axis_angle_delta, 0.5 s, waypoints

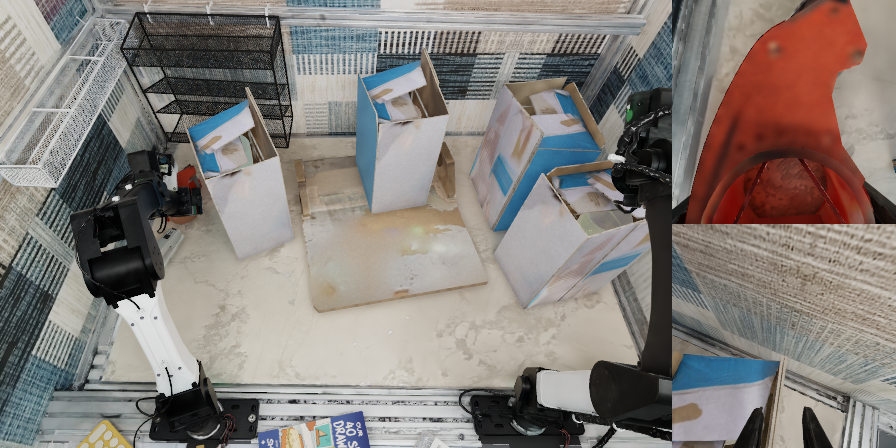R 236 -471 375, 25 -80 -55, -93 -35 7, 26. L 491 445 32, 52 6 -85, 11 -99 0, 92. Camera -138 40 861, 56 1 -83, -1 -100 -2

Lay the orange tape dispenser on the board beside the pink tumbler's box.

right position: 2.0 0.6 1.7; rotation: 0.14 -0.98 0.16 10.3; gripper: 2.6
left position: -0.1 0.0 0.0; rotation: 0.87 0.29 -0.39 0.2; gripper: 9.3
